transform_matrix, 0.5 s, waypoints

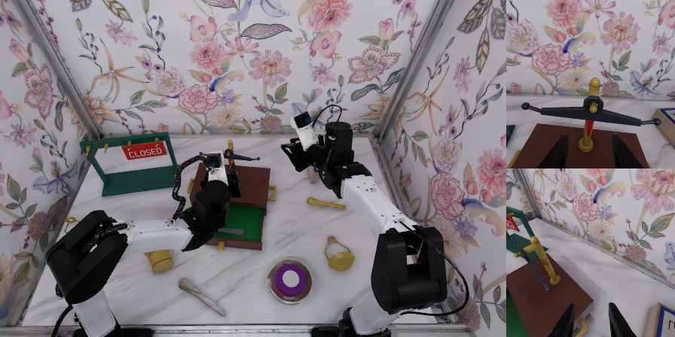R 457 -159 253, 74 57 -36, 61 -79 0, 32. L 412 23 209, 99 -9 -8, -8 -99 13, 41. Camera -144 -53 865, 64 0 -77, -1 -100 0
right matrix: 0.282 0.615 0.736 0.457 0.219 -0.789 0.574 -0.159 0.934 -0.001 -0.357 0.253; gripper: 0.032
left matrix: 0.091 -0.077 0.993 0.412 0.121 -0.989 -0.088 0.023 0.989 0.128 -0.080 0.209; gripper: 0.041

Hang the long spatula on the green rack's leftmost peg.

right matrix: 0.282 0.615 0.737 0.457 0.219 -0.789 0.574 -0.159 0.934 -0.001 -0.357 0.254
left matrix: 0.347 0.212 0.913 0.390 0.385 -0.920 0.068 0.049 0.855 0.328 -0.401 0.178; gripper: 0.042
